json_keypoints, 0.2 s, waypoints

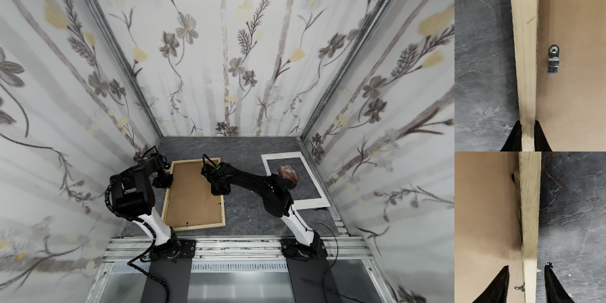R 258 88 39, 0 1 -100, 8 -100 -1, 36. L 307 409 26, -2 0 -100, 9 -100 0, 14. Camera -55 61 802, 63 -1 -77, -1 -100 1
{"right": {"points": [257.2, 86.8, 158.8, 255.3, 115.8, 39.1, 259.8, 59.9, 38.6]}, "left": {"points": [308.8, 408.9, 146.4, 308.0, 391.8, 26.4, 305.1, 425.3, 26.4]}}

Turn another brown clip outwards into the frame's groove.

{"right": {"points": [255.7, 84.7, 151.2, 253.8, 112.4, 31.1, 257.8, 56.3, 31.2]}, "left": {"points": [307.1, 404.2, 146.3, 305.5, 390.6, 26.7, 303.5, 410.5, 26.1]}}
